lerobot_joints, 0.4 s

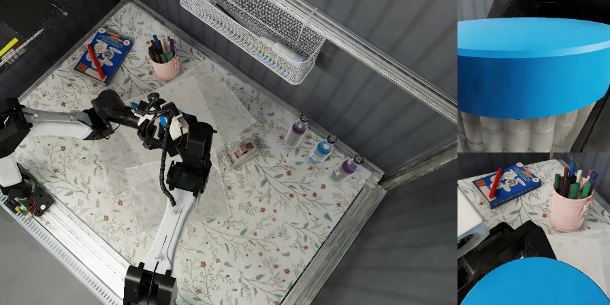R joints 23 106 87 -14 -39 -22, 430 -1 241, 34 84 -41, 93 -38 -2, 59. L joints -23 114 59 55 45 -1, 423 -3 193, 37 -93 -1, -93 -37 1, 90. Camera 244 -343 1120, 23 18 -96, 62 -78 0
{"right_j1.pos": 22.9, "right_j2.pos": 105.9, "right_j3.pos": 87.3, "right_j4.pos": -13.9, "right_j5.pos": -39.1, "right_j6.pos": -21.8, "right_grip.pos": 63, "left_j1.pos": -22.8, "left_j2.pos": 113.8, "left_j3.pos": 59.1, "left_j4.pos": 55.0, "left_j5.pos": 45.4, "left_j6.pos": -0.9, "left_grip.pos": 97}

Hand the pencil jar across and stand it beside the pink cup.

{"right_j1.pos": 22.9, "right_j2.pos": 105.9, "right_j3.pos": 87.3, "right_j4.pos": -14.0, "right_j5.pos": -39.2, "right_j6.pos": -21.8, "right_grip.pos": 19, "left_j1.pos": -22.7, "left_j2.pos": 114.1, "left_j3.pos": 59.1, "left_j4.pos": 53.7, "left_j5.pos": 45.3, "left_j6.pos": -0.4, "left_grip.pos": 18}
